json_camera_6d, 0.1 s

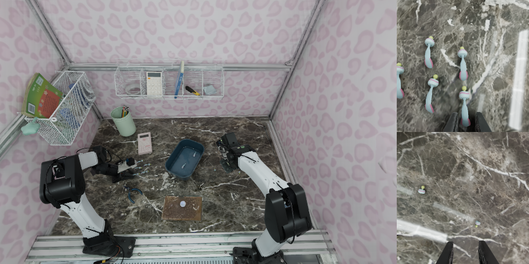R 158 157 870, 8 31 95, 86 -51 10, 28. L -348 224 937, 62 37 69, 26 73 -63, 21. Camera 877, 0 -64 -76
{"right": {"position": [0.158, 0.157, 0.870], "rotation": [-0.511, -0.804, 0.305, 0.856, -0.507, 0.098], "gripper": 0.028}, "left": {"position": [-0.348, 0.224, 0.937], "rotation": [0.743, -0.569, -0.353, 0.262, 0.732, -0.628], "gripper": 0.021}}

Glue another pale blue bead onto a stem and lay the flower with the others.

{"right": {"position": [0.202, 0.176, 0.896], "rotation": [-0.243, -0.862, 0.445, 0.970, -0.226, 0.092], "gripper": 0.029}, "left": {"position": [-0.352, 0.217, 0.928], "rotation": [0.743, -0.567, -0.355, 0.262, 0.735, -0.626], "gripper": 0.021}}
